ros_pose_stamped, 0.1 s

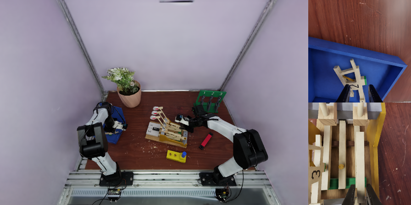R 313 -117 91, 21 59 -78, 96 -26 6, 14. L 298 373 69, -1 0 -100, -99 10 1, 24. Camera -123 67 884, 64 1 -77, 0 -100 -1
right_pose: {position: {x: 0.3126, y: -0.1168, z: 0.0906}, orientation: {x: -0.745, y: -0.581, z: -0.277, w: 0.178}}
right_gripper: {position: 0.0139}
left_pose: {position: {x: 0.2978, y: 0.3729, z: 0.0692}, orientation: {x: 0.670, y: -0.743, z: -0.004, w: 0.002}}
left_gripper: {position: 0.0240}

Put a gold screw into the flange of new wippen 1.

right_pose: {position: {x: 0.3130, y: -0.1167, z: 0.0907}, orientation: {x: -0.744, y: -0.581, z: -0.278, w: 0.177}}
right_gripper: {position: 0.0144}
left_gripper: {position: 0.0241}
